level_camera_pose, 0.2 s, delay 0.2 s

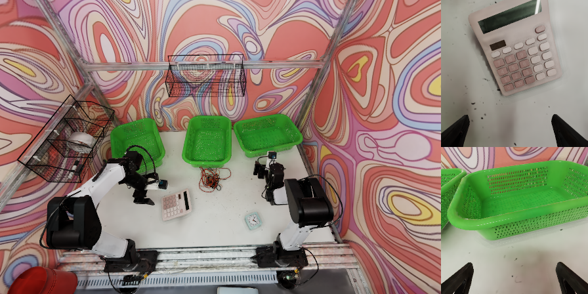R 224 792 540, -1 35 94, 100 5 -1, 91. L -313 782 370, 34 94 0, -8 3 -100, 91. Camera 881, -1 77 64, 100 1 0
R556698385499535594600505499091 L422696343534594500492503400091

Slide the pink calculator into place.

L422695341534594496489500401091
